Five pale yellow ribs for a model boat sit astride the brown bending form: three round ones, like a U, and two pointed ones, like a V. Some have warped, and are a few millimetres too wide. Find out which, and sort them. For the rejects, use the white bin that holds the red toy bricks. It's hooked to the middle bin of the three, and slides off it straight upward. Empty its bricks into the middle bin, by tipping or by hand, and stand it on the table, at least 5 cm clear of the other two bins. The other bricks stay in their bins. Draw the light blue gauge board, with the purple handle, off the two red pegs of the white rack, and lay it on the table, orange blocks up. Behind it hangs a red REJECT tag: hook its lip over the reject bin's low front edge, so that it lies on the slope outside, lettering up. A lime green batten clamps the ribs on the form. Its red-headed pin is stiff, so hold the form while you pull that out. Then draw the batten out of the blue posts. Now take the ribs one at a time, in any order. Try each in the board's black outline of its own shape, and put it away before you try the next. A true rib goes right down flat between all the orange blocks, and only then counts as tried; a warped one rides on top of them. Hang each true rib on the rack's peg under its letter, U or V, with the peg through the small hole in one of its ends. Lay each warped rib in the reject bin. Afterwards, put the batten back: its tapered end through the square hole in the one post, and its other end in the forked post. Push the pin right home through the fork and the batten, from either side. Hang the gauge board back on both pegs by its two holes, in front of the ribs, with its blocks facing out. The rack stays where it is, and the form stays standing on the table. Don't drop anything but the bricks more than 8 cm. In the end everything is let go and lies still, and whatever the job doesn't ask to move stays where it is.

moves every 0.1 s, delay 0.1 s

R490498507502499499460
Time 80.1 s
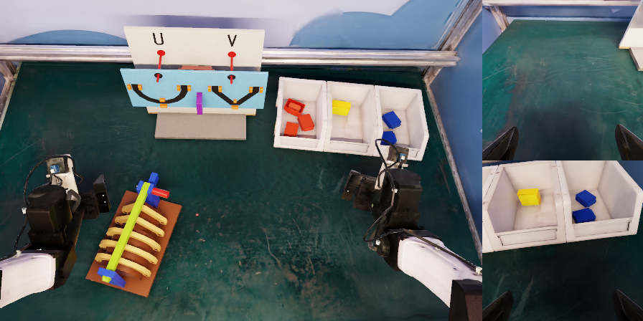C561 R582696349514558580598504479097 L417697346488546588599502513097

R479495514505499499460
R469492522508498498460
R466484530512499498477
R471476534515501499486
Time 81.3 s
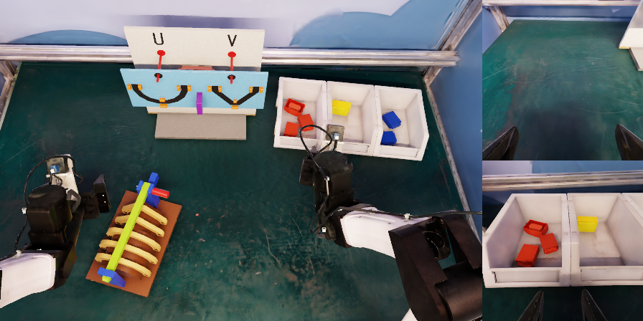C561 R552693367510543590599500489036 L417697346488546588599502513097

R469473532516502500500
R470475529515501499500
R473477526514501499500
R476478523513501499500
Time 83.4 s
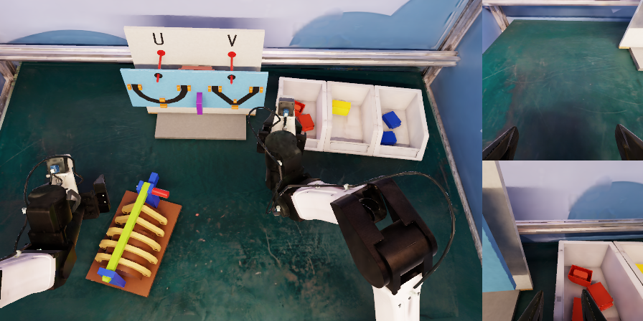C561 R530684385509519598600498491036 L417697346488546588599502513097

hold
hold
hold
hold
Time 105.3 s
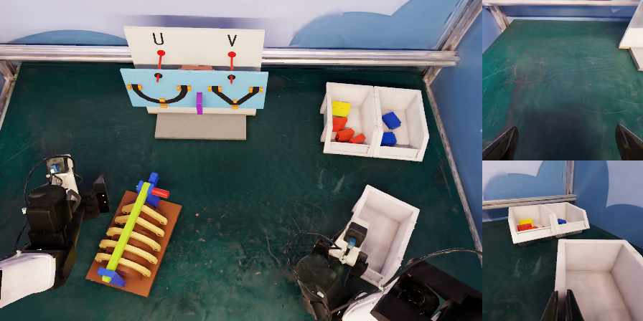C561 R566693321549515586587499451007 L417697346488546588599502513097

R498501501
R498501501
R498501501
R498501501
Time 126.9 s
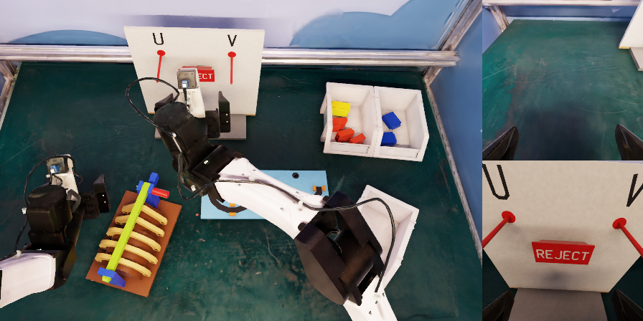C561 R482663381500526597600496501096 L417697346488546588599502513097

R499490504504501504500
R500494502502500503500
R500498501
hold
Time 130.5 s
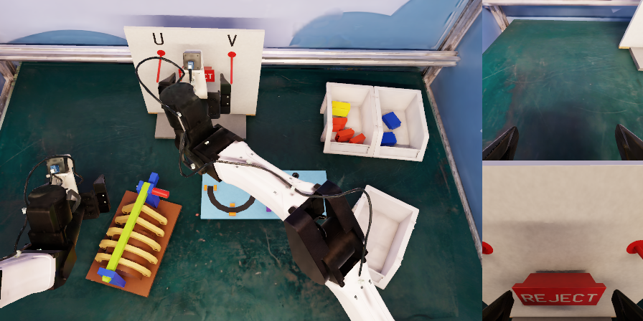C561 R482664393501523597600501499096 L417697346488546588599502513097

R498499501
hold
hold
hold
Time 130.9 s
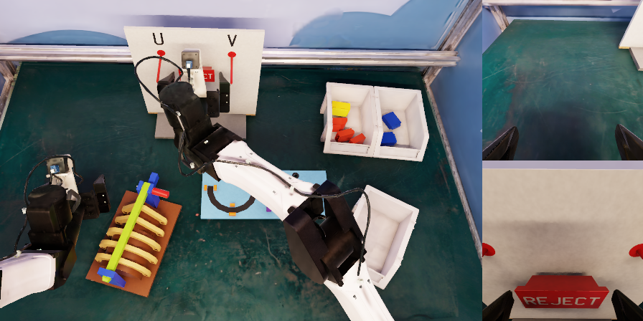C561 R482664394501522597600500500096 L417697346488546588599502513097

hold
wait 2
R500499500500500501495
R500499500500500500495
R500499500500500500490
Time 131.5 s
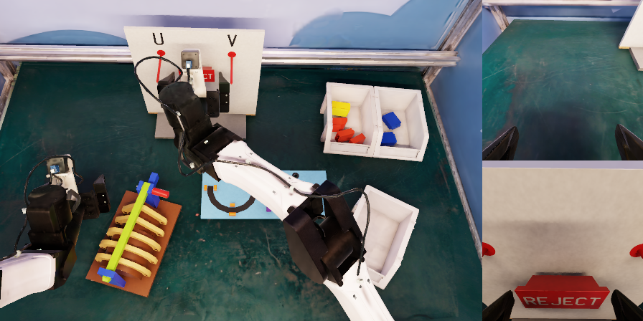C561 R482664394500522597600499500094 L417697346488546588599502513097

R500500500500500500490
R500501500500500500490
R500501500500500500490
R500501500500500500490
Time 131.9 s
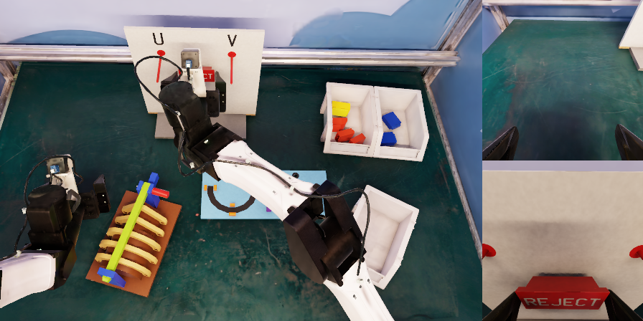C561 R482663394500522597600500500078 L417697346488546588599502513097

R500501500500500500490
R500501500500500500490
R500501500500500500495
R500501500500500500495
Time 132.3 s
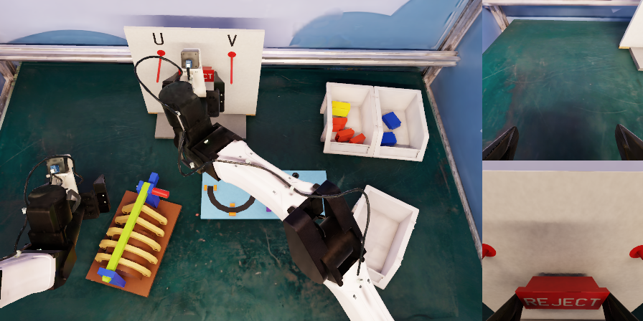C561 R482663394500522597600500500075 L417697346488546588599502513097

R500501500500500500495
R500501500500500500505
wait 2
R500494499
R500487498
R499485488
R498483478
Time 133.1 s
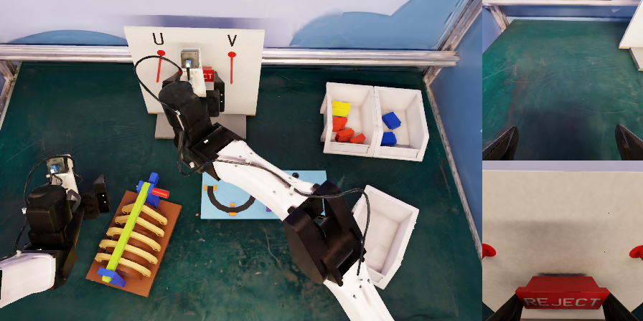C561 R482663394501523597600499500075 L417697346488546588599502513097

R500484464
R502484451499500500500
R501487445
R505494445497502501500
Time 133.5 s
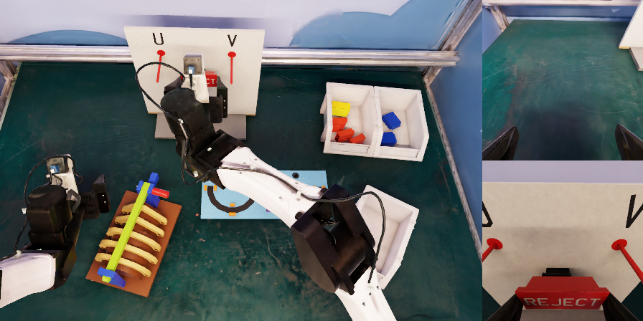C561 R483662386500523597600498500075 L417697346488546588599502513097

R516490452498505503500
R527483456499507506500
R526475469501508507500
R526477468500508507500
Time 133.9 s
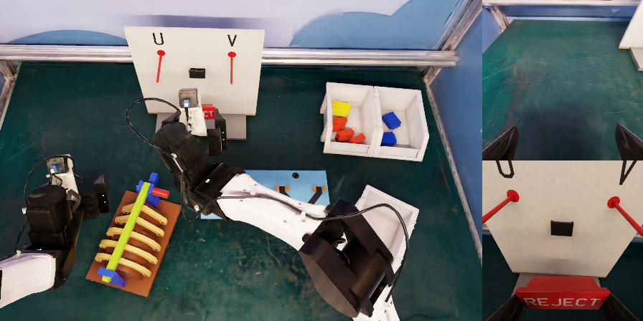C561 R484667371500530595600496501075 L417697346488546588599502513097

R525483464499507506500
R528492455497507504500
R523490465498506504500
R525489467499507504500
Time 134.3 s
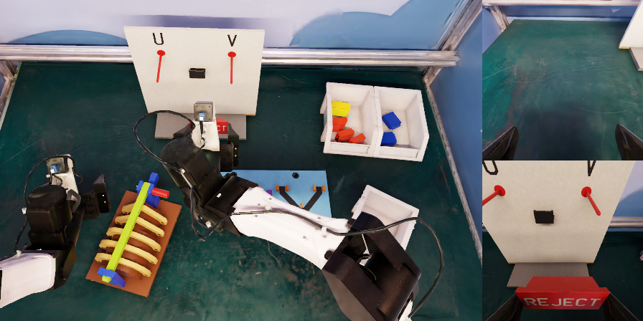C561 R490667362503533594600499497075 L417697346488546588599502513097

R530492466498508504500
R535497459496508503500
R528493467498507503500
R530494468497508503500
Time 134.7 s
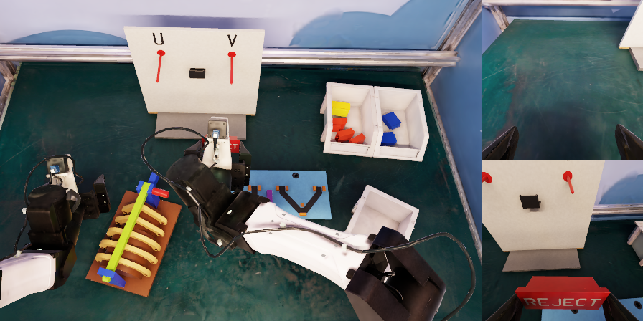C561 R496669352506538592600500494075 L417697346488546588599502513097

R534497468496508503500
R540502462495509502500
R533499469497508501500
R533500470497508502500
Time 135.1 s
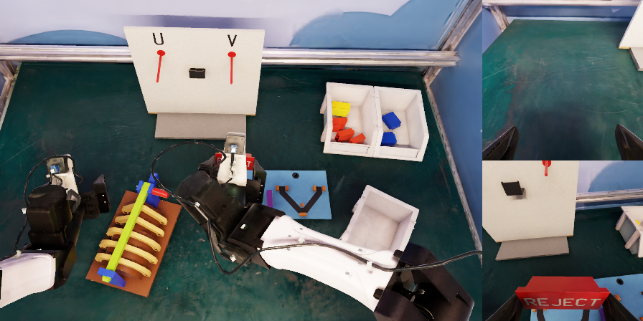C561 R504670344509544590599503489075 L417697346488546588599502513097

R537503469495509501500
R544507464494509501500
R536502471496508501500
R535503470495507501500
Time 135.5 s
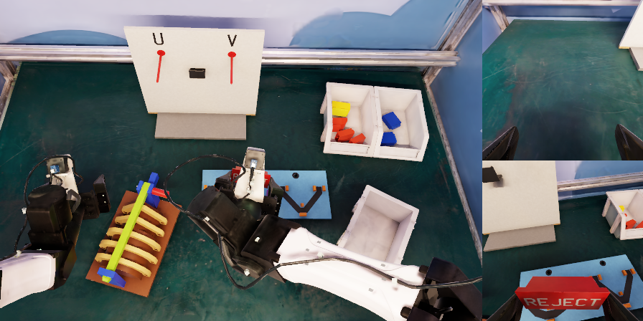C561 R512673336513549586598504483075 L417697346488546588599502513097

R536506469494507501500
R541510463493507500500
R534508469494506500500
R533508469493506500500
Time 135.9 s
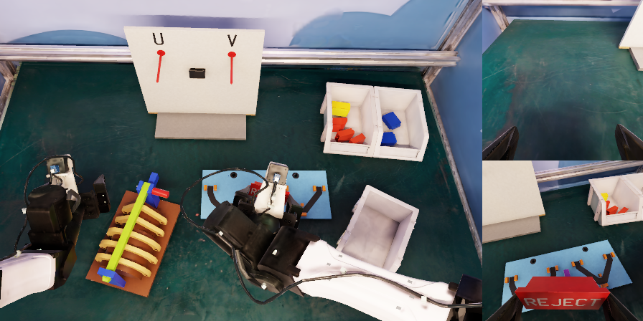C561 R522675327517555582597506477075 L417697346488546588599502513097

R535511468492506500500
R541514463491507500500
R535510469493505499500
R535510469493505499500
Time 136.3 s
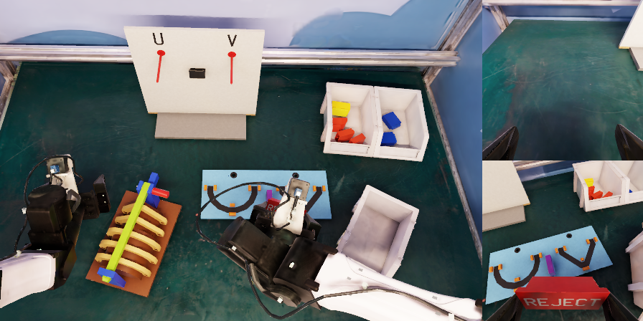C561 R530678319519561577596506471075 L417697346488546588599502513097

R537512467492506499500
R542515462491506499500
R535511469493505498500
R537512470492506498500
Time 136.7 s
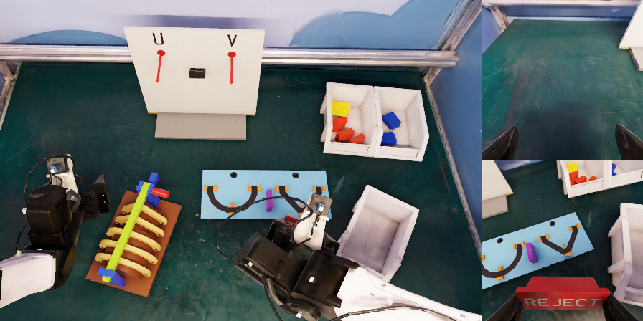C561 R537680313521566573594507467075 L417697346488546588599502513097

R540514470491507498500
R546517466490507498500
R540513472492506497500
R542514478491506497500
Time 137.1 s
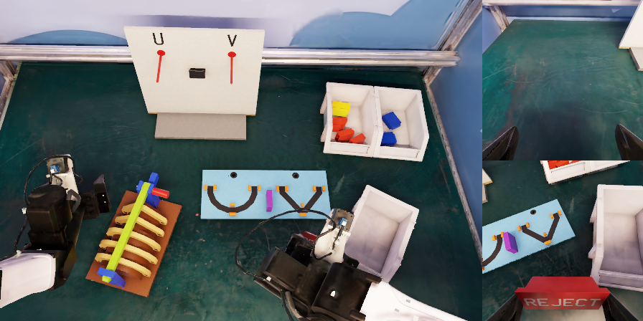C561 R545683305522571567592507462075 L417697346488546588599502513097

R544515483490507497500
R547517484489507496500
R540515484490504496500
R529512486491501495500
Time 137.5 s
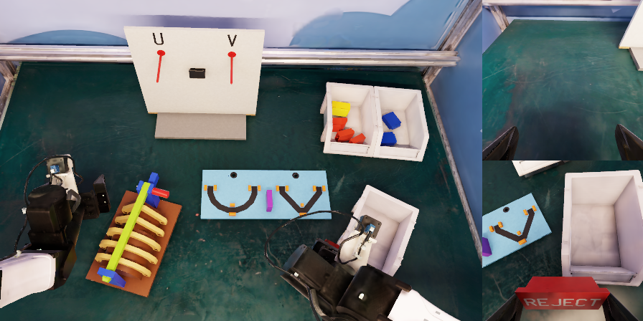C561 R556686302525576560588508454075 L417697346488546588599502513097

R525511487492500495500
R523510489492500495500
R523511489493500495500
R521510490494500496500
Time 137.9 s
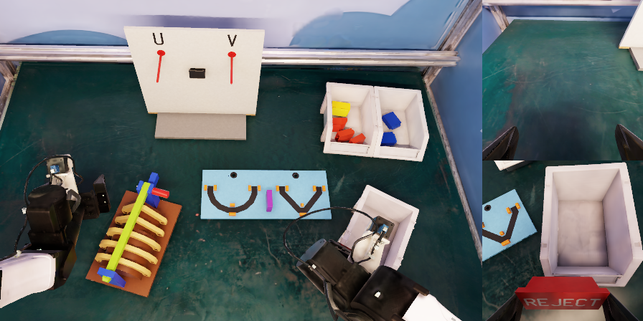C561 R561688301526579555587505451075 L417697346488546588599502513097

R518509490494499496500
R517508491495500496500
R516508492495500497500
R516508492495500497500
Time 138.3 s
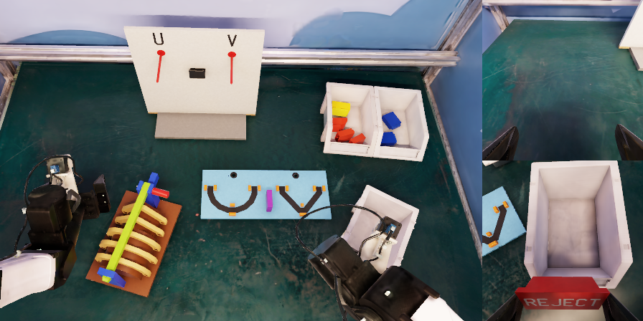C561 R565690301527581552586503450075 L417697346488546588599502513097

R513507492496500497500
R509506493497499497500
R507505493498499497500
R507505493498499497500
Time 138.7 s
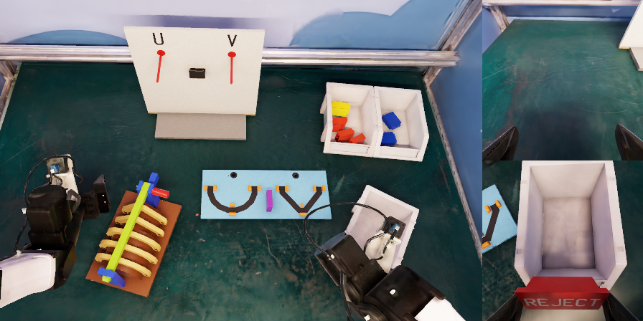C561 R567691300527582550586502449075 L417697346488546588599502513097

R507504493498499497500
R507504493498500497500
R507504494498500497500
R506503495498500497500
